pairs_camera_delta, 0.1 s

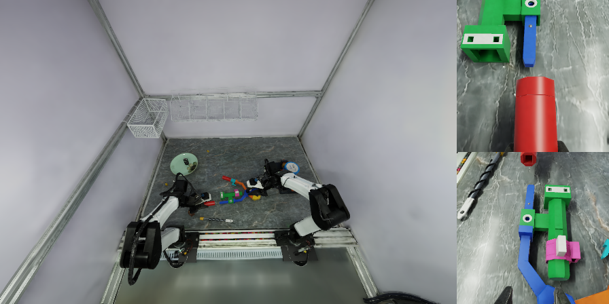R 123 232 827, -81 46 36, -16 -77 62, 29. L -133 307 833, 71 35 62, 15 78 -61, 24. Camera 889, -1 -62 -78

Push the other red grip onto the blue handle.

R: grip=+1 | L: position x=+2 y=-1 z=-1 rotation rx=+0.0 ry=+0.8 rz=-0.3 grip=-24
